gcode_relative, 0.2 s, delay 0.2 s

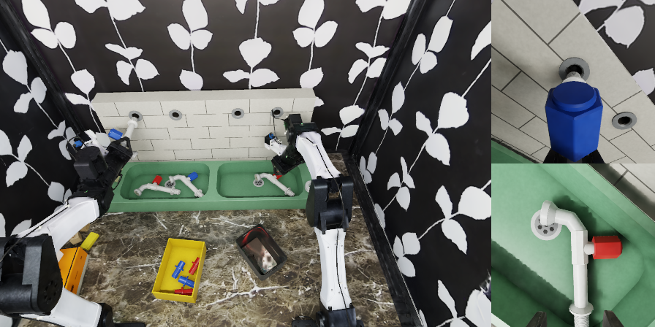R 509 -212 127, 22 21 -95, 63 -78 -3, 44. L 485 302 295, 99 -5 -10, 4 -67 75, 21. Camera -143 -71 889, 67 -1 -74, -1 -100 0

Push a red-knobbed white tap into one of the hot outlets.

T1 G91 G1 X0.4 Y-0.8 Z-1.5 A-0.3 B0.0 C0.1 S43.9
T2 G91 G1 X0.0 Y0.0 Z0.0 A0.0 B0.0 C0.0 S0.0
